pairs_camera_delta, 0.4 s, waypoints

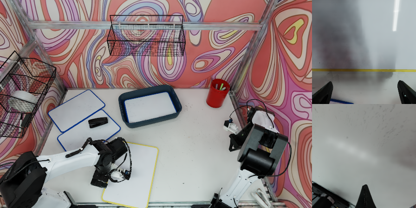R 367 219 880, -29 70 66, 90 -3 43, 0. L -240 329 840, -20 60 77, -19 75 -63, 97. Camera 883, 0 -65 -76

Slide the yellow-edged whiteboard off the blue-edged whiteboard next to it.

R: position x=+0 y=+0 z=+0 rotation rx=+0.3 ry=-0.1 rz=+0.0 | L: position x=-3 y=+3 z=-2 rotation rx=+0.0 ry=-0.5 rz=+0.3 grip=+1
